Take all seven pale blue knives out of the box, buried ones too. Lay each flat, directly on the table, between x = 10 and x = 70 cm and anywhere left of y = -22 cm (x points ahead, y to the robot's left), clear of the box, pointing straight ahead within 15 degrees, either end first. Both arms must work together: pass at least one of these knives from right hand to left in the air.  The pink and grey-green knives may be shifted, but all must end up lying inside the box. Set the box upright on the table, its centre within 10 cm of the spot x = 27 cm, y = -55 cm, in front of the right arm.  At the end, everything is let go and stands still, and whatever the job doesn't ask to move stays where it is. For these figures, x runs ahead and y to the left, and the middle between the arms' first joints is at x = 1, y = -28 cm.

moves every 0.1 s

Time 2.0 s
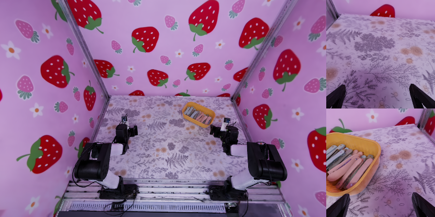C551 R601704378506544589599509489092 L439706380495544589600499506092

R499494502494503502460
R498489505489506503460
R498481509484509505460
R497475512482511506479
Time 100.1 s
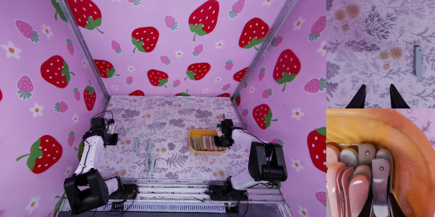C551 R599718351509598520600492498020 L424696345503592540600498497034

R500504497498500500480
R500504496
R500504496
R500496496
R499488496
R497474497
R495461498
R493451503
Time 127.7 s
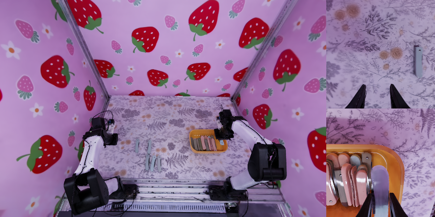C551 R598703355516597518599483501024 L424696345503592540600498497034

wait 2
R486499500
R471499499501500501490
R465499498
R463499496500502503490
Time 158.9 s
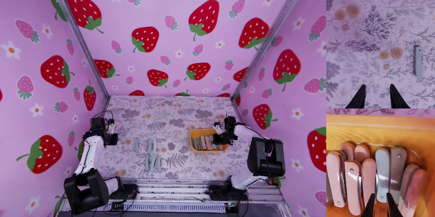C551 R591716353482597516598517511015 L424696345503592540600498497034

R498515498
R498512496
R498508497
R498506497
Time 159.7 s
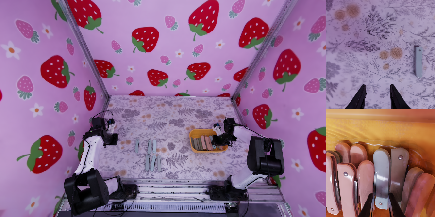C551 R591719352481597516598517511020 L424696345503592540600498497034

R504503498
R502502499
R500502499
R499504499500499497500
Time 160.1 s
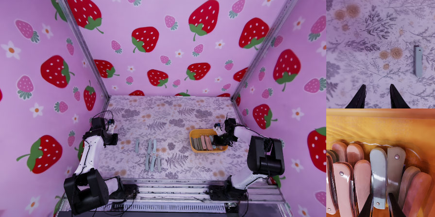C551 R592719352481597517598517511020 L424696345503592540600498497034

R498505498500500494500
R498507498500500491500
R499508497501500489500
R499508497501501491500
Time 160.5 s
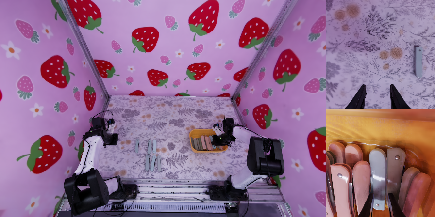C551 R592720352488598517599511512020 L424696345503592540600498497034

R500507497500501495500
R500507497499501497500
R499507497
R499507497
R500507497
R500507497
R499507497
R499507497
R500507497
R499507497
R499507497
R499507497
R500500497
R500494498
R499493490499499499500
R498493486500497500500
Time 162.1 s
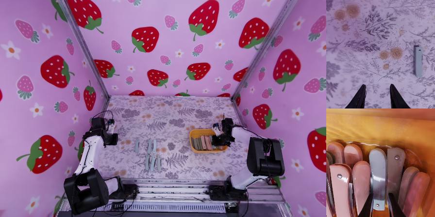C551 R592720352489598518599509511020 L424696345503592540600498497034

R497493483500497500500
R498494486
R498495492
R499499496
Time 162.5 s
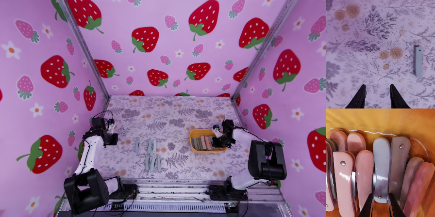C551 R591719349489598517599509513020 L424696345503592540600498497034

R498502496
R498504496
R499506497
R499505498
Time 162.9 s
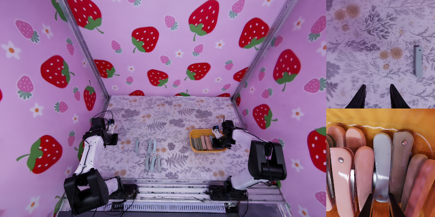C551 R591720348489598516599509513020 L424696345503592540600498497034

R499504498
R498504498
R499504498
R499504498
R500505498500499500509
R501505498500499500509
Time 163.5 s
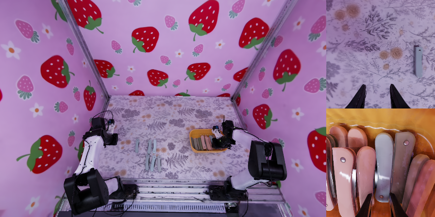C551 R591720348487598517598510514027 L424696345503592540600498497034

R502505498500499499505
R503506498
R504506498
R504506498
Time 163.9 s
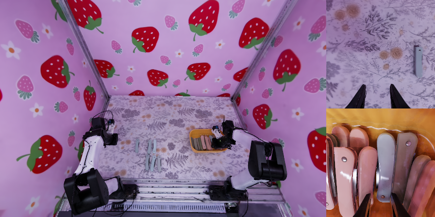C551 R590720348487598517598511515029 L424696345503592540600498497034

R503508498501502494500
R502509498501503490500
R502508498500503491500
R504506498499503492500
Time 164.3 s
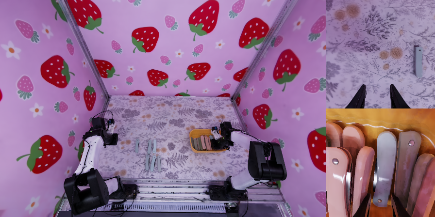C551 R591722348492598518599505514029 L424696345503592540600498497034

R503501500500503496500
R502500499499503497500
R502500499499502497500
R502500499499502497500
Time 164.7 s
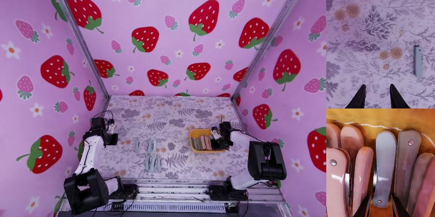C551 R591722348494598518599504513029 L424696345503592540600498497034

R502500499
R502500499
R502500499
R502500499
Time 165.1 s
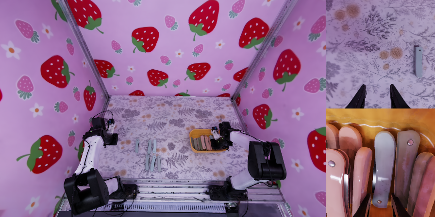C551 R591722348495598518599503512029 L424696345503592540600498497034

hold
R501499500500503500471
R500498501500506500471
R498498501500505501479
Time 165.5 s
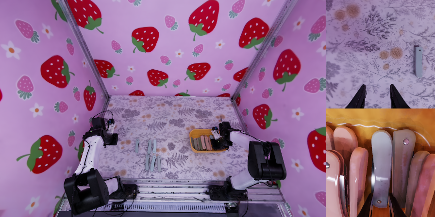C551 R592722348497598518600501509022 L424696345503592540600498497034

R498498500500503501479
R498489500500502501479
R498480500
R497462501
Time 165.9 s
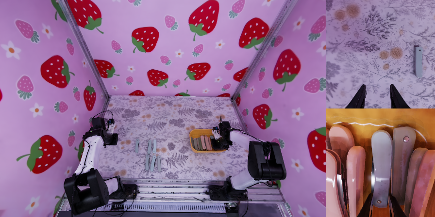C551 R592721347499599516600500506022 L424696345503592540600498497034

R496446502
R495438505504499502490
R494440502503499503490
R493461496501498504490
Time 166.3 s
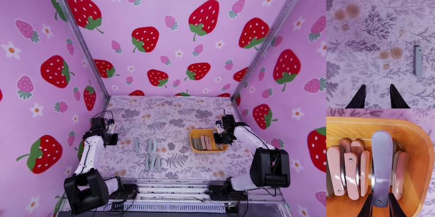C551 R593706350500598519600499505022 L424696345503592540600498497034

R493478493499498504490
R493488493500498504490
R493489498501498504490
R493488502503498504490
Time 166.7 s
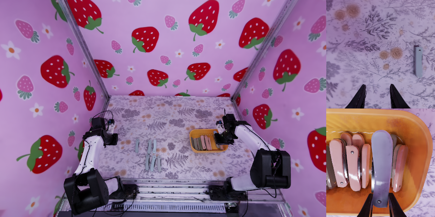C551 R593705347500599515600499505022 L424696345503592540600498497034

R493488504504499504490
R494488505504499503490
R495490505504499503490
R496495503502499502490
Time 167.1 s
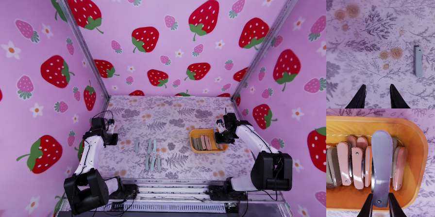C551 R592702348498598518600501506022 L424696345503592540600498497034

R497499501
hold
hold
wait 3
R485501499
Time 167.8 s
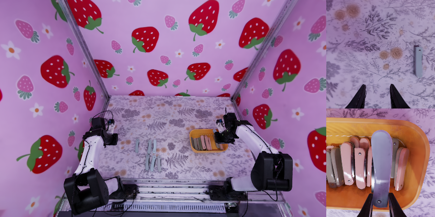C551 R591701348497598518600502507022 L424696345503592540600498497034

R471501497
R468500496
R468500495500505499490
R468500496501508499490
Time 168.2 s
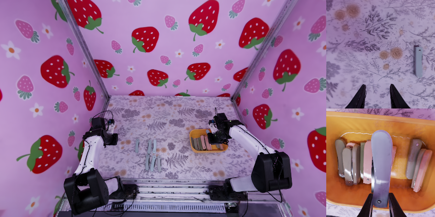C551 R578701347495598517599503512022 L424696345503592540600498497034

R463499496501508499490
R475499499501508499490
R476500500501509498490
R474502499500509498490
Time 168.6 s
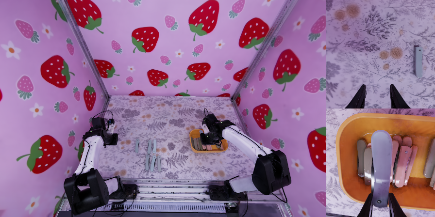C551 R567700345495598519599503510022 L424696345503592540600498497034

R465504497499507497490
R475504498499507498490
R476504499500508498490
R474504499500508497490
